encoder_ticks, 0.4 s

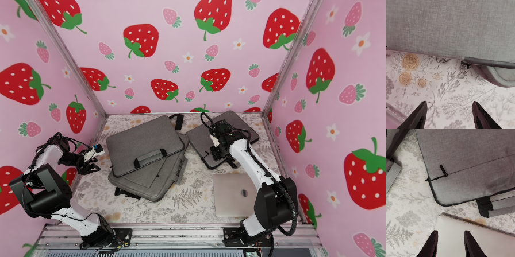R joints 19 90 77 -60 1 0, 327 -199 150, 29 9 -95, 32 -95 1, 35. L joints 33 101 77 -64 24 88, 308 430 96, 24 -33 -91, -82 -57 -1, 57. Camera -92 -88 879, 63 1 -78, 0 -100 -2
2265,3067,2922,1365,2057,2045,35,2429,3200,2922,1318,2316,3054,57

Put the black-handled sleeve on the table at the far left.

2265,3067,2922,1365,2057,2045,36,2476,3287,2985,1204,2425,2989,58
